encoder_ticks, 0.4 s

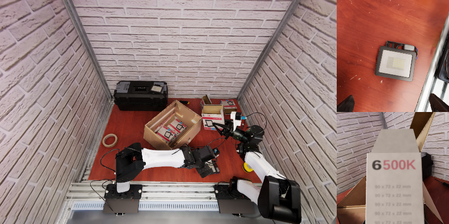R joints -9 62 25 44 -66 19, 296 -202 279, 57 82 5, 81 -54 -23, 37. L joints -75 105 75 -26 -4 -7, 127 -144 117, 20 -53 -82, -92 -39 3, 92. Camera -128 71 893, 63 -1 -78, 0 -100 2
1941,2754,2332,2550,1302,2268,37,1194,3239,2905,1749,2005,1964,92

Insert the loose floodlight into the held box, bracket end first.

1937,2761,2321,2569,1295,2282,35,1157,3347,2932,1824,1935,2107,93
